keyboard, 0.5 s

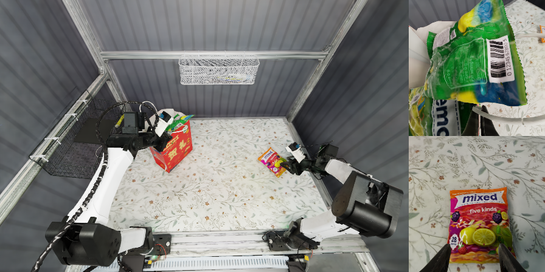R 430 710 400, -45 69 57, 79 2 61, 54. L -158 525 419, 48 64 60, 78 2 -63, 2. Camera 797, 0 78 63, 100 0 0

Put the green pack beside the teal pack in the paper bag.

R> x1 L> a3 w1 x2
